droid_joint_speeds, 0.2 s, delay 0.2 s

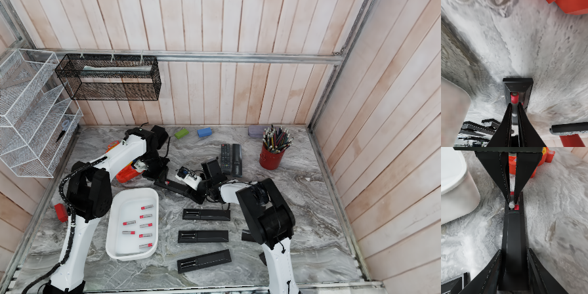R joints 30 123 70 5 -29 -29, 402 17 20, 27 72 -64, 94 -35 1, 40. L joints -20 140 122 -73 12 -89, 433 115 31, -7 -18 -98, 93 -36 0, 9. Camera -86 -97 879, 64 -1 -77, 2 -100 3

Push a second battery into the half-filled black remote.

[0.00, 0.00, 0.00, 0.00, 0.00, 0.00, 0.70, 0.00, 0.00, 0.00, 0.00, 0.00, 0.00, 0.74]
